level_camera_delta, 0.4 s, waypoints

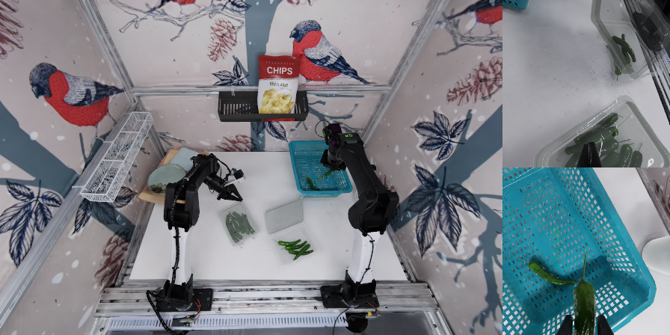R 365 698 584, 29 90 32, 86 -10 -50, 16. L -53 774 463, 80 52 -31, -9 -41 -91, 0. Camera 898, 0 77 64, 100 0 0

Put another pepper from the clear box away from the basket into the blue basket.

R521604529476494498499 L500500500500500500500
